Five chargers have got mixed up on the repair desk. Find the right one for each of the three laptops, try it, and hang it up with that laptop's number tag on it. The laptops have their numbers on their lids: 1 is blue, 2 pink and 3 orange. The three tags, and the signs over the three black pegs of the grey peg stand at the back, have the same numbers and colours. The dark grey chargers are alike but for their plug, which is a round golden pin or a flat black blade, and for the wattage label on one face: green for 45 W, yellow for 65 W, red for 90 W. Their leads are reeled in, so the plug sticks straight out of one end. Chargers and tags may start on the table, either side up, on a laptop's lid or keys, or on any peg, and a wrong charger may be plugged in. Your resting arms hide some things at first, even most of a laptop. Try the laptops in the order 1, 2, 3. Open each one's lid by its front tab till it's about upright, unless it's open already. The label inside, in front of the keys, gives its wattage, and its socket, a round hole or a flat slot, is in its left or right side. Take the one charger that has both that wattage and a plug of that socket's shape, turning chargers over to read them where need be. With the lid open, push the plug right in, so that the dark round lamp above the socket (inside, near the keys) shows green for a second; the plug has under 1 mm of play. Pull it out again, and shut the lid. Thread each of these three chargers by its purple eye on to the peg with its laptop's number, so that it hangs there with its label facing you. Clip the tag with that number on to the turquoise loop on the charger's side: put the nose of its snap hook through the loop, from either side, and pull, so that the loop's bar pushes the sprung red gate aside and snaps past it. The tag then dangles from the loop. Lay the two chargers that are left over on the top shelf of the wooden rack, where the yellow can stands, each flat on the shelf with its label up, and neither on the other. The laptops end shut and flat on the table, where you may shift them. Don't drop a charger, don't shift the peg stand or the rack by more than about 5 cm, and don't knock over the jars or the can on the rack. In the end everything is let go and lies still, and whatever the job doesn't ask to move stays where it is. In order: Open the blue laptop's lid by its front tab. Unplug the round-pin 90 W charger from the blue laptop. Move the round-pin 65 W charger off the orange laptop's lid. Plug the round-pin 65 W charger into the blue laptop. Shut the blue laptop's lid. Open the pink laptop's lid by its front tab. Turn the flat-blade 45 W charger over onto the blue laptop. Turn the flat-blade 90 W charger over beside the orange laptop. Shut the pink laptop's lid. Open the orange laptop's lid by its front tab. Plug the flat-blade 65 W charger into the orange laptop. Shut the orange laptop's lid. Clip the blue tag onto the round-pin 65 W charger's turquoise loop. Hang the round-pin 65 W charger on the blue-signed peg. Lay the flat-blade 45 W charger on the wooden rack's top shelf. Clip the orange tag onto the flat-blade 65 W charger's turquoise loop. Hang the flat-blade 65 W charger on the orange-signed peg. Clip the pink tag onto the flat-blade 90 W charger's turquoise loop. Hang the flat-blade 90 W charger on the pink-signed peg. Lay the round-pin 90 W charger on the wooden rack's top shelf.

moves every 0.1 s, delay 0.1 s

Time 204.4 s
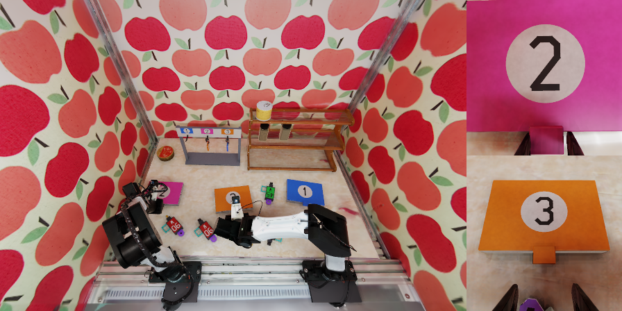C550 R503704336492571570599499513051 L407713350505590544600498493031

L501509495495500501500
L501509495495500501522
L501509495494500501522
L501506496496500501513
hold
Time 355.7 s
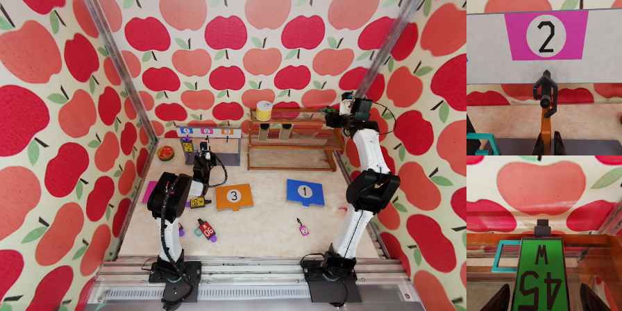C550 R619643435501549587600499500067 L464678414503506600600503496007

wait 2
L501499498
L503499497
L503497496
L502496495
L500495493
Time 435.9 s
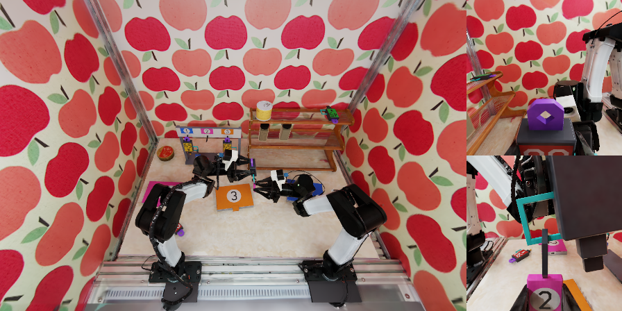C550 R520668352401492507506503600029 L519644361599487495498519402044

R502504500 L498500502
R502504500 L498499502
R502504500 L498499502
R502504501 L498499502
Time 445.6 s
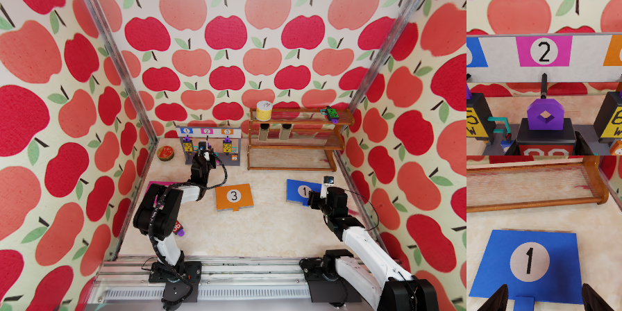C550 R597692358509557582599500489070 L464672405504514599600502496044

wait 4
L499499500
L499499501
L499498503
L498498504501500500490
L498500504
L499503503
L500504502
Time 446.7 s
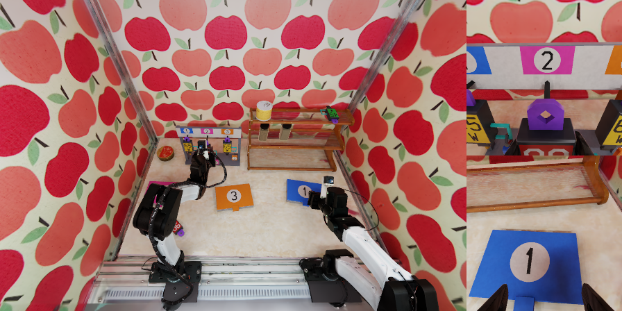C550 R597692358509557582599500489070 L464670406504512599600502496044

L501505502
L501506502
L501506501
L500506501
L500507501
L500507501
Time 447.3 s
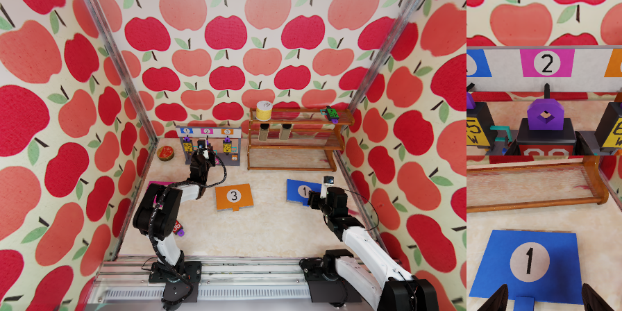C550 R597692358509557582599500489070 L464669407504512599600501496044

L500506501
L500503500
hold
hold
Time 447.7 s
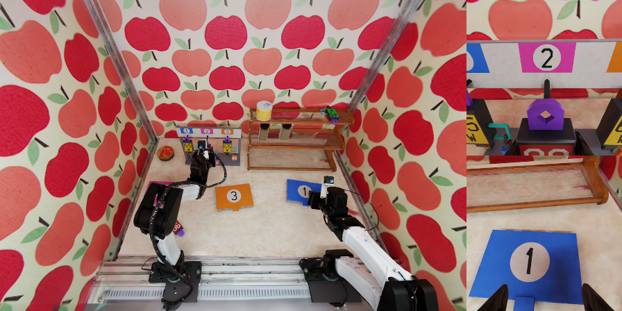C550 R597692358509557582599500489070 L464671407504513599600502496044

hold
L500501501
L500501502
L500502502
L500502503500500501490
L500501503
L501500502
hold
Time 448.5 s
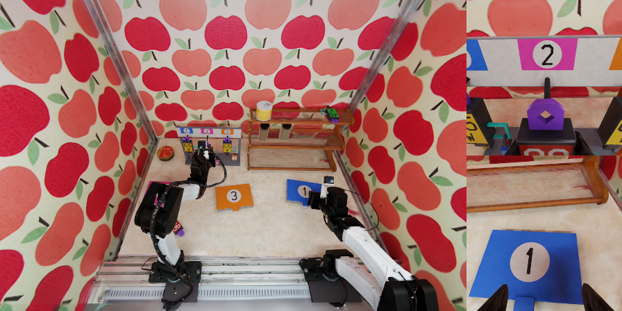C550 R597692358509557582599500489070 L464672407504514599600502496044

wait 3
L500499501
L500499502
L500498503
L500498503
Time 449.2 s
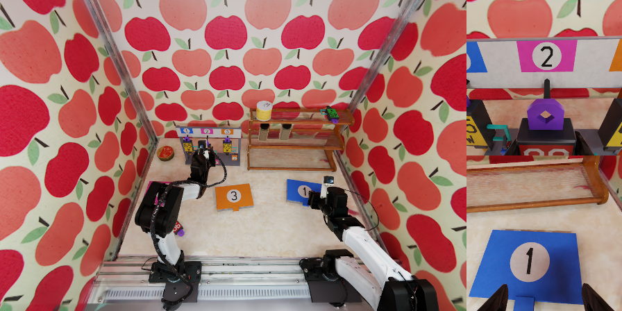C550 R597692358509557582599500489070 L464671408504513599600502496044

L500500504
L500502504
L500504504
L499504504
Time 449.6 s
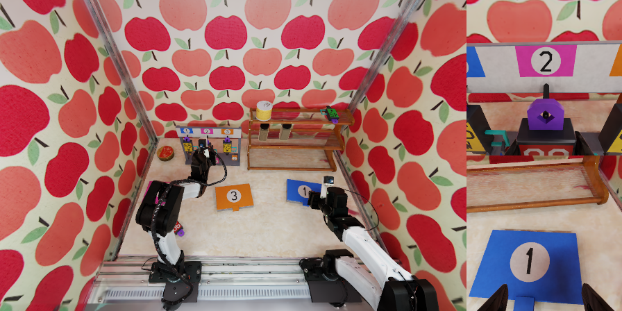C550 R596692358509557582599500489070 L464671409504513599600502496044

L499503504
L499503503
L499502502
hold
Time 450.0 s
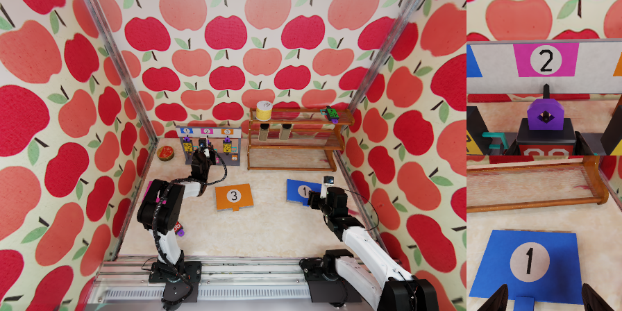C550 R596692358509557582599500489070 L464671410504513599600502496044

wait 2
L499501501
L499502502
L500503503
L500504504
L500504506501500500490
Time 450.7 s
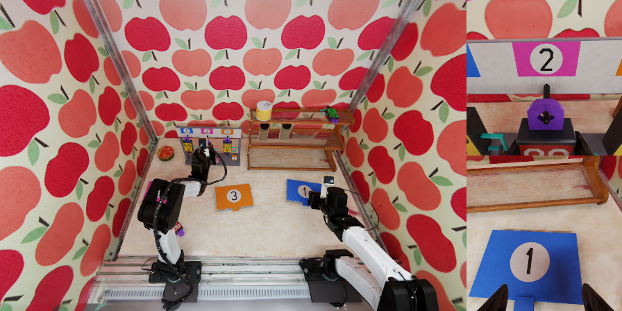C550 R596692358509557582599500489070 L464672411504513599600502496044

L500502508
L500500506
L500498506503500500490
L500498506504500500490
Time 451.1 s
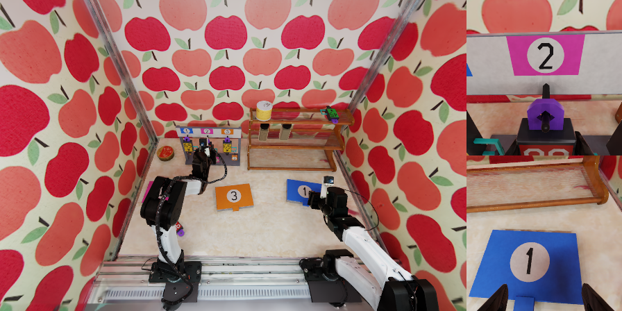C550 R596692358509557582599500489070 L464673413504513599600503495044

L500499506504500500490
L500499505503500500490
L500498504503500499490
L500498503
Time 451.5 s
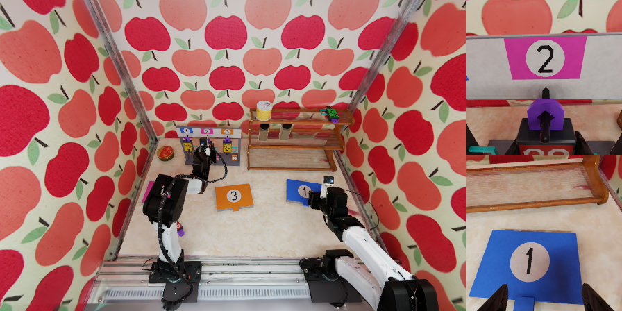C550 R596692358509557582599500489070 L464674415504510599600503495044

L500499501
hold
hold
hold
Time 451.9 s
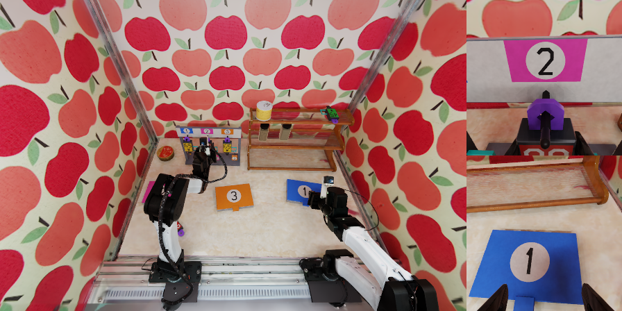C550 R596692358509557582599500489070 L464673416504508600600503496044

hold
hold
hold
hold
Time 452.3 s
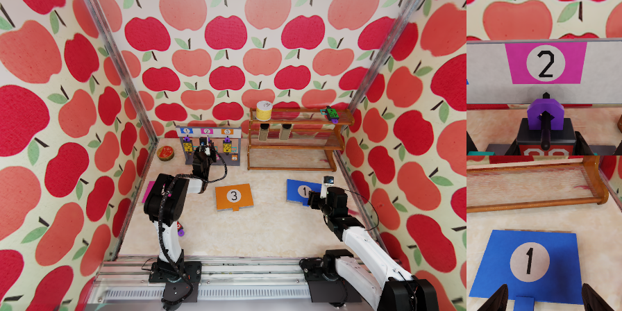C550 R596692358509557582599500489070 L464673416504508600600502495044

hold
L499501500499500500522
L499501500499500500522
L500501500499500500520
L500504500
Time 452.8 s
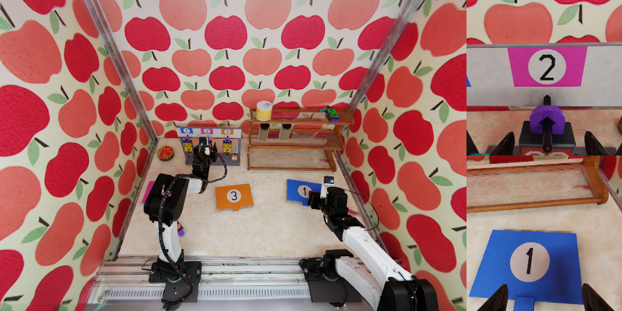C550 R596692358509557582599500489070 L464672416504506600600502496065

L501505499
L501505499
L501505499
L501505499
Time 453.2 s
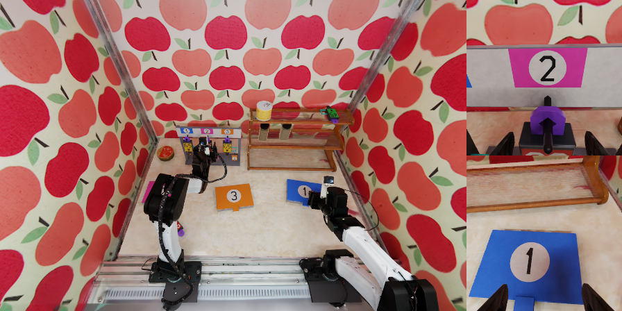C550 R596692358509557582599500489070 L464672416504507600600502496065

L501504500
L501503500
hold
hold
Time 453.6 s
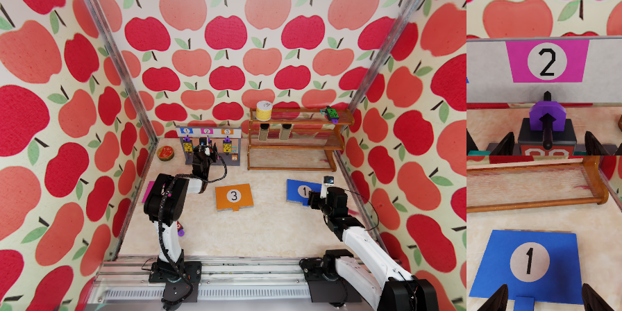C550 R596692358509557582599500489070 L464673416504509600600503496065

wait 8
L501496493
L502494487
L500489475
L498487463
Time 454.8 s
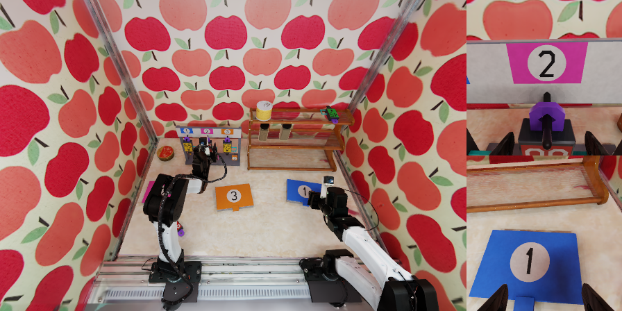C550 R596692358509557582599500489070 L464672414505508600600502495065

L494493457495498498505
L489501456491495497505
L485515457484492495500
L483528457479489494500
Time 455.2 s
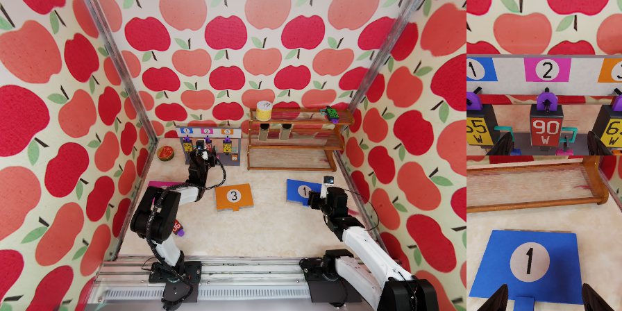C550 R596692358509557582599500489070 L463666403504509599600499496070

L485532467480490496500
L483538465478490496500
L481541462476489495500
L483537465480490496500
